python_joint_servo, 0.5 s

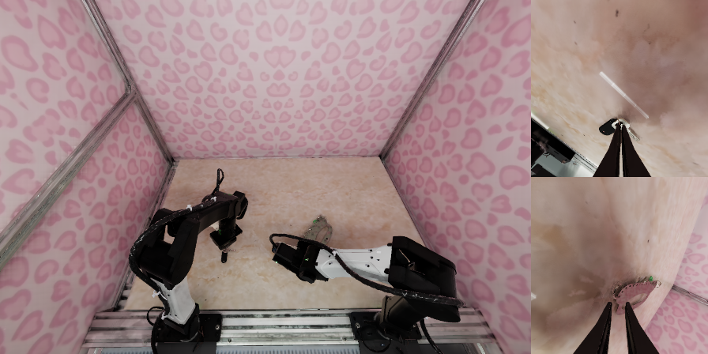R joints 62 100 50 -30 41 -17, 240 -86 31, 64 -18 -75, 73 -19 66, 18. L joints -22 106 66 -63 -6 -66, 253 220 26, -17 19 -97, 66 -71 -25, 3. Camera -49 60 800, 64 0 -77, -1 -100 -1
right.servo_j([1.081, 1.742, 0.866, -0.515, 0.711, -0.290])
right.gripper.move(0.018)
left.servo_j([-0.387, 1.856, 1.151, -1.091, -0.103, -1.144])
left.gripper.move(0.003)

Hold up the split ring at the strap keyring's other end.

right.servo_j([1.070, 1.773, 0.862, -0.475, 0.708, -0.304])
right.gripper.move(0.017)
left.servo_j([-0.148, 1.803, 1.090, -1.047, 0.234, -0.952])
left.gripper.move(0.000)
